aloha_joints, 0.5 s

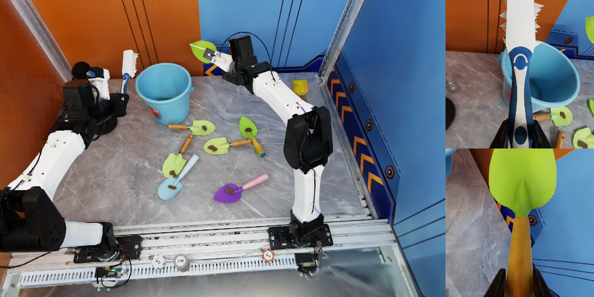R joints 21 115 104 -23 9 -52, 549 -119 253, 83 16 -53, 54 -44 72, 23. L joints -3 76 58 -10 15 -9, 415 242 249, 84 -29 -45, -19 -95 26, 22. Camera -188 -42 878, 53 -3 -85, -6 -100 0
[-0.052, 1.332, 1.016, -0.172, 0.259, -0.166, 0.24, 0.371, 2.001, 1.820, -0.398, 0.153, -0.903, 0.25]

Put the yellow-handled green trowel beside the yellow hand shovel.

[-0.053, 1.332, 1.015, -0.170, 0.255, -0.166, 0.00, 0.248, 1.999, 1.741, -0.452, 0.091, -0.687, 0.00]
